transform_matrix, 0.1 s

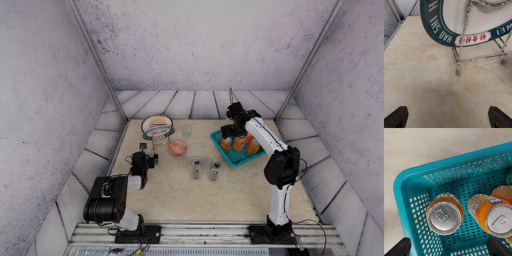R 464 -160 175, 36 8 -93, 19 -98 -1, 81. L 384 325 81, 87 9 -48, 8 -100 -6, 88. Camera -125 53 898, 66 1 -75, 0 -100 -1
right matrix: 0.914 0.189 0.359 0.464 0.171 -0.982 0.083 -0.160 0.368 -0.014 -0.930 0.175; gripper: 0.081
left matrix: 0.485 0.075 0.871 0.384 -0.015 -0.995 0.094 0.325 0.874 -0.058 -0.482 0.081; gripper: 0.088

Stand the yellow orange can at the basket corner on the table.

right matrix: 0.918 0.182 0.351 0.467 0.170 -0.983 0.064 -0.155 0.357 0.001 -0.934 0.172; gripper: 0.082
left matrix: 0.484 0.076 0.872 0.385 -0.015 -0.995 0.095 0.325 0.875 -0.059 -0.481 0.082
